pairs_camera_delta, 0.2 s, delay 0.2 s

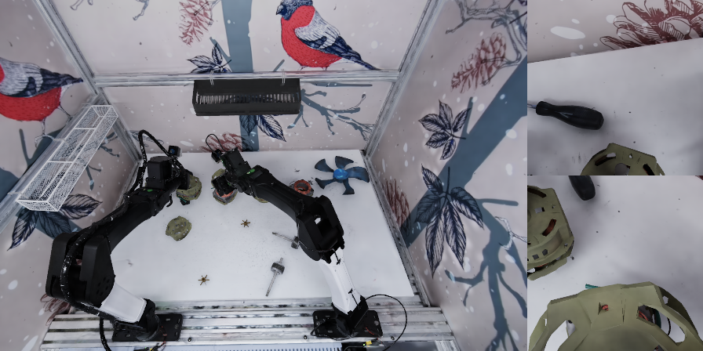R -146 16 913, -47 2 88, 74 -53 41, 80. L -305 -14 900, 1 -33 94, 99 12 3, 31. Camera 880, -1 -64 -77

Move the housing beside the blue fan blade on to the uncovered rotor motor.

R: position x=-1 y=+4 z=+5 rotation rx=-0.4 ry=-0.4 rz=-0.2 grip=-11 | L: position x=+0 y=+0 z=+0 rotation rx=+0.0 ry=+0.1 rz=-0.1 grip=+1
